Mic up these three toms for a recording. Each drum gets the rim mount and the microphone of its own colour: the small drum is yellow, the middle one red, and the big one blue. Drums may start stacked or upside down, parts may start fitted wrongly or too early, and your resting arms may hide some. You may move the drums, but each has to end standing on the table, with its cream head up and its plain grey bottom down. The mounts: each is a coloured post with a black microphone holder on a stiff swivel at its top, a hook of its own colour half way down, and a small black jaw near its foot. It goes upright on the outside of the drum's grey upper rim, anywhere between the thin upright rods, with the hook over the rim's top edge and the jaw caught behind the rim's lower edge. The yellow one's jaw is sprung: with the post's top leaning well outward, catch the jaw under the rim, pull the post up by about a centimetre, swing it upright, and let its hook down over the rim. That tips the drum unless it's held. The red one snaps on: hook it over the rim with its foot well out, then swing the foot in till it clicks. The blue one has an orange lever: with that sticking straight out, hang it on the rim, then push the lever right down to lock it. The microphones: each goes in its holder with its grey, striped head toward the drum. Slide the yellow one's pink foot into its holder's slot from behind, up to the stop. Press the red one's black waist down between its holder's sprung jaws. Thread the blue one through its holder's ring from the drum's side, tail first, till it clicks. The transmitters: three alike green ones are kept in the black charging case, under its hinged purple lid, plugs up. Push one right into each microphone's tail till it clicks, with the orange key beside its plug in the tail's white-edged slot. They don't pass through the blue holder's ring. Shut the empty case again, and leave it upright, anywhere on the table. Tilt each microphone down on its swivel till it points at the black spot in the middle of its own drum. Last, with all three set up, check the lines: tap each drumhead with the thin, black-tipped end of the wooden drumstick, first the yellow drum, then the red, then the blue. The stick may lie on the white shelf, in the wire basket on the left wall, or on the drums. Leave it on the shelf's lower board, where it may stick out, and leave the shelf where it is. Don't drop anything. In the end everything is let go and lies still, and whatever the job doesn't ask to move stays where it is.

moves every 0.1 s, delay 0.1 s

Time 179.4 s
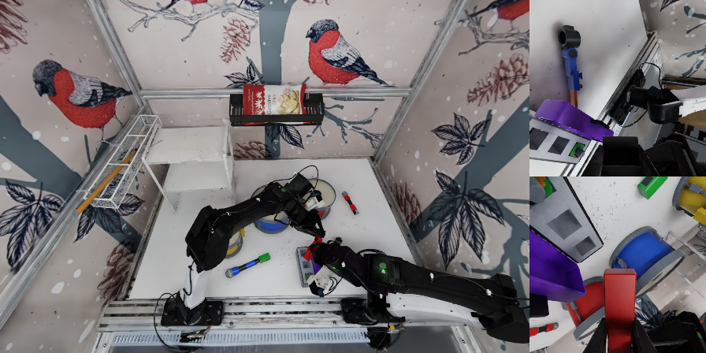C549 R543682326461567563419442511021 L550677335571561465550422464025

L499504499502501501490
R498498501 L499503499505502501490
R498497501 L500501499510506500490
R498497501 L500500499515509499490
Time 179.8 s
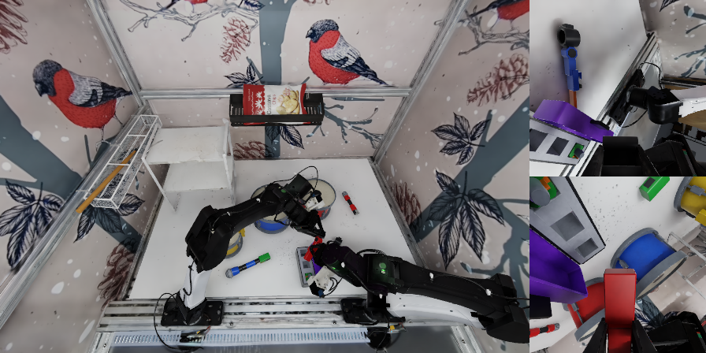C549 R543682325461568563419443512021 L550678335571561465550421464025

R498497501 L500499498520512499490
R498496502 L500498498522514499490
R498495502 L500497498524515499490
R498495502 L500497498525515499490
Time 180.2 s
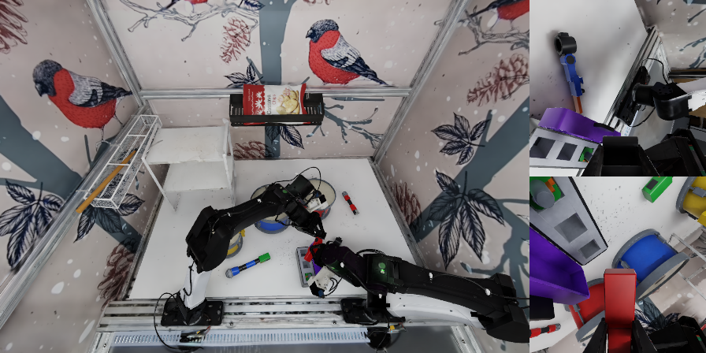C549 R543683325462569562418444512021 L551677334569564467542427446025

R498495502 L500497498524515499490
R497494502 L499497498524515499490
R497494502 L498497498522513500490
R497494502 L498497498519511500490
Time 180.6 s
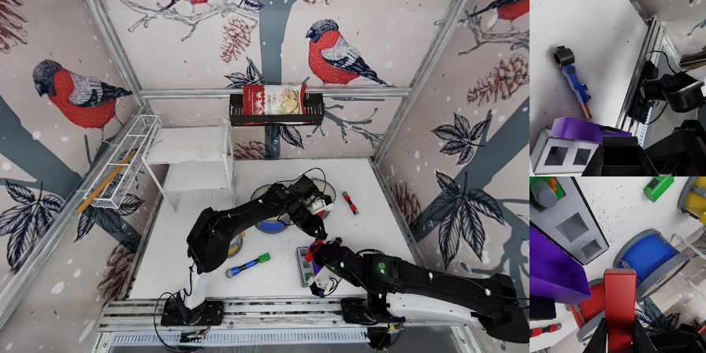C549 R543683325463569562418444513021 L552677334567568470532437430025

R497494502502500503490 L497498499514507501490
R496494502502500503490 L496498499511505502490
R496494502502500503490 L496498500508503502490
R496493502502500503490 L496498500507502502490
